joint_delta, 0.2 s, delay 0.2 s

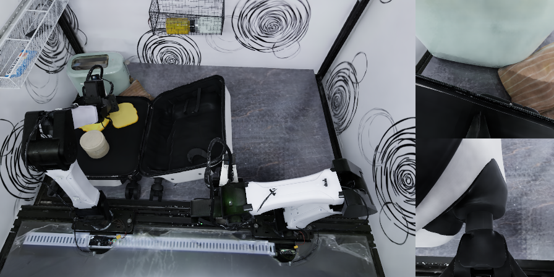R joints 95 75 53 -69 46 93, 107 -100 165, 73 3 -68, 4 -100 -1, 42. L joints 6 102 54 6 -10 -8, 455 383 93, 71 25 -66, 32 -95 -1, 0. Camera -176 -43 894, 51 0 -86, 3 -100 2

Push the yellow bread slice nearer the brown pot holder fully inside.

R494473483472549509494 L490485483486495498501
